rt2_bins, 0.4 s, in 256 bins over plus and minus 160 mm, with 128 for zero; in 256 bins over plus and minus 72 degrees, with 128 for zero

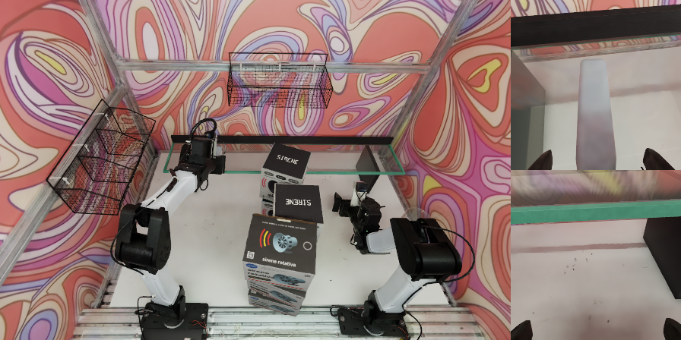R 415 -299 90, 96 0 -29, -1 -100 -4, 92. L 491 229 194, 80 -7 -60, -9 -100 0, 62. Camera -155 54 881, 66 2 -75, 3 -100 0

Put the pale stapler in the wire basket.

0 128 128 128 128 128 128 0 132 127 114 128 129 128 124
